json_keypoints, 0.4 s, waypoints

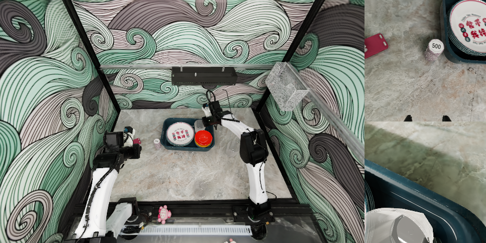R 539 -104 94, 51 29 -81, 38 -92 -9, 6. L 260 284 214, 64 -19 -74, -8 -98 18, 29. Camera -125 53 884, 65 0 -76, 0 -100 0
{"right": {"points": [477.3, -138.3, 190.8, 533.9, -91.7, 94.9, 543.6, -115.4, 92.6]}, "left": {"points": [183.4, 307.2, 303.1, 258.3, 260.3, 218.4, 262.4, 308.1, 209.6]}}

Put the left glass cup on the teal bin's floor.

{"right": {"points": [476.4, -138.3, 188.3, 529.6, -85.9, 92.3, 544.5, -122.3, 88.8]}, "left": {"points": [183.2, 306.7, 303.0, 258.1, 259.4, 218.3, 262.2, 308.0, 209.4]}}
